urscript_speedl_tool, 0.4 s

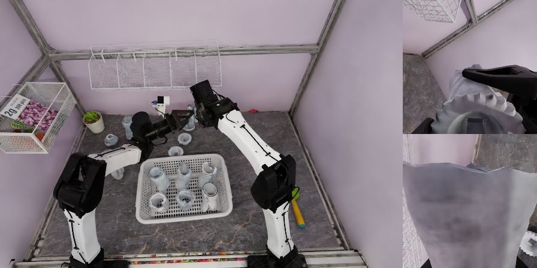R 5 603 609, -11 70 71, 19 71 -67, 55. L -51 594 585, 89 -10 45, 15 -85 -50, 70. Camera 876, -1 77 64, 100 1 0

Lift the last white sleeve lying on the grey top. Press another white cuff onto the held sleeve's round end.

speedl(in_tool([0.001, 0.000, 0.000, -0.01, 0.00, 0.01]), a=5) # right
rq_move(214) # right
speedl(in_tool([0.001, 0.002, 0.001, 0.01, -0.01, 0.01]), a=5) # left
rq_move(172) # left
